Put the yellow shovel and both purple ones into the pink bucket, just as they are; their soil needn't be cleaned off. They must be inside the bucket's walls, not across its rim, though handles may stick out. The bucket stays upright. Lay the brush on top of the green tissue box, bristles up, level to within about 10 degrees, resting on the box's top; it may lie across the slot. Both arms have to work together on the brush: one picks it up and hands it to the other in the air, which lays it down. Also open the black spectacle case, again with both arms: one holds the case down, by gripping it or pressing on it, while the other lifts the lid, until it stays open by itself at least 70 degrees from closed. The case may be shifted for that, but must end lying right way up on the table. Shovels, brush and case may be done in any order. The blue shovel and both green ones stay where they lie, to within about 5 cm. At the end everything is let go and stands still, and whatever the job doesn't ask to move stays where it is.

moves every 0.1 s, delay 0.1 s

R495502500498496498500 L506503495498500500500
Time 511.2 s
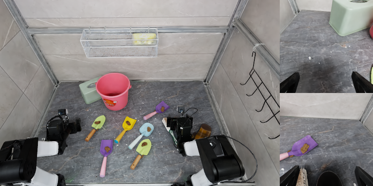C549 R552702378508535593600492495090 L394711374492549587599496511090

R491504500496492495500 L512507491496501499500
R484503501494488492500 L525504485495503499492
R480499503494484490500 L533498482496504498492
R478492506496483490492 L538491481499505498487
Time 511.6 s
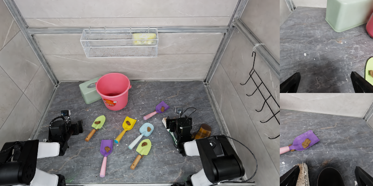C549 R550706377503542591599486503090 L402711371496552586600496507083

R476487508498482490492 L537489482500505498491
R476487508498482490500 L535491482500505498500
R481490506499486493500 L521497487
R481490505499486493500 L521496487499502499491
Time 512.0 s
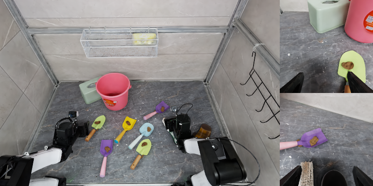C549 R545705379494546589596477519083 L415705367506548587600495497074

R480489504499486492500 L525494485500503499491
R478486506499484491500 L533489483502506498495
R481485506500487493500 L525491487502504498500
R482487505500487493492 L522493487502503498490
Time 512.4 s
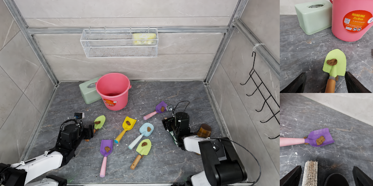C549 R541704379487550586591471530083 L425701363513545588599493489066

R482490504499486492492 L526495485502504498490
R480489505498484491500 L534491483503506498495
R482488505499487493500 L524491488503504498500
R482490504499486493500 L523492488503503498494
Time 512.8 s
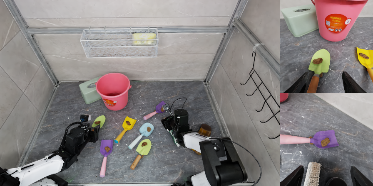C549 R538703380482554582584465541075 L437699359522543588597492479056

R482492502498485492500 L526492487503504499494
R481492503497484491500 L534490484504507499500
R483491503498487493500 L525491489503505499500
R482494502498486493492 L524493490503504499500
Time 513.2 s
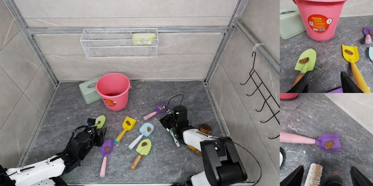C549 R534702381477557578576460551075 L447698353530541586595493470051

R482498501496485492492 L528495488503504500500
R481497502496483490495 L536496485504507501500
R478496503495480488495 L538500485503507502500
R477497501494478487500 L535501488503506502500
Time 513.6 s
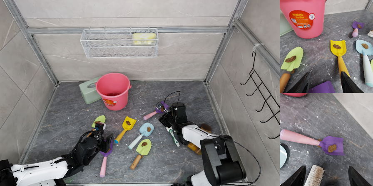C549 R531701382473563573565456562066 L457701347537543582592498460051

R476500500492476485494 L528499493503504501500
R477502498491475485500 L520497496503502500500
R478503496490475484494 L511491502504499498500
R480504494490474484500 L508489504504498497500
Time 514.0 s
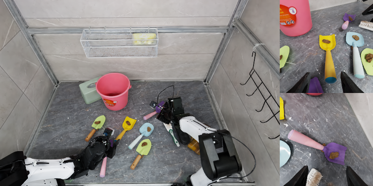C549 R526700384468571563543452576058 L463705343540546580589502455051

R481504493490474484494 L505488505503498496500
R482505492490474485500 L505489505503498496500
R482505491489474485495 L505489505502499497500
R483505490489474485500 L505490504502499497500
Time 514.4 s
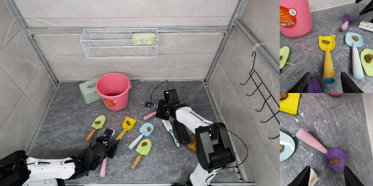C549 R521701385468581550517453587052 L463704343539544581590502455051

R484505490489473485500 L504492503502499497500
R486505489489473484500 L502496502
R488506488488474484500
R489506487488474484500
